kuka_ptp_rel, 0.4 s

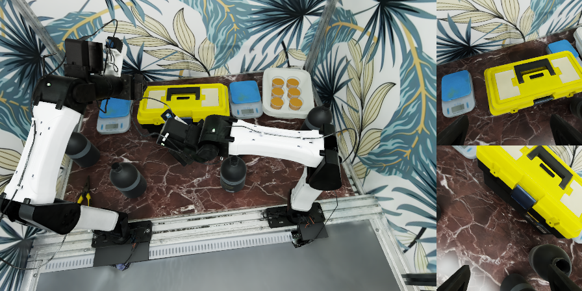R joints 72 93 93 -62 34 23, 201 32 257, 63 22 -75, 57 -78 25, 80. L joints -19 79 100 -60 0 0, 351 190 368, 73 -24 -64, -31 -95 0, 86. Camera -181 -28 852, 51 -4 -86, -10 -99 -2

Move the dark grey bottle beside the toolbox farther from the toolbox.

R: PTP_REL {A1 -2.83, A2 -4.07, A3 -4.50, A4 -3.76, A5 3.26, A6 2.70}
R: GRIP(80.7)
L: GRIP(86.2)
